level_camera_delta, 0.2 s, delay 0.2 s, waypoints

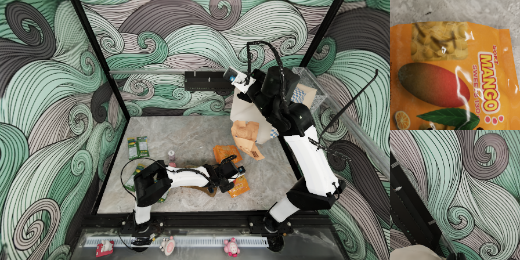R 175 295 515, -19 3 98, 47 -87 12, 3. L 179 803 338, 48 83 27, 37 9 -92, 31. Camera 887, 0 76 65, 100 0 0

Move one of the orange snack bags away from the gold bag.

R500500500501500500497 L530501512495500492499
